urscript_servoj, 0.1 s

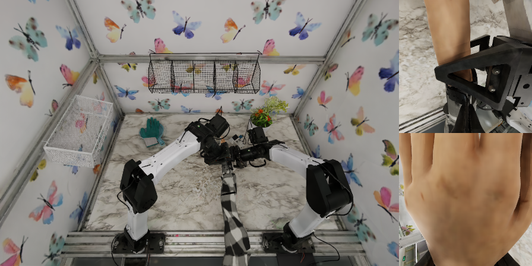R joints 19 98 63 -28 -54 31, 305 -55 147, 0 86 -51, 3 -51 -86, 60. L joints -45 108 105 -65 21 -51, 264 -43 211, 0 -50 -87, 2 -87 50, 2. Camera -122 70 881, 63 -1 -78, -1 -100 1
servoj([0.3387, 1.7128, 1.1078, -0.4816, -0.9435, 0.5448]) # right
rq_move(88) # right
servoj([-0.7821, 1.8896, 1.8402, -1.1334, 0.3648, -0.8885]) # left
rq_move(251) # left

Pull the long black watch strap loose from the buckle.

servoj([0.3626, 1.7285, 1.0943, -0.4624, -0.9167, 0.5838]) # right
rq_move(197) # right
servoj([-0.7964, 1.8903, 1.8138, -1.0994, 0.3643, -0.9074]) # left
rq_move(255) # left
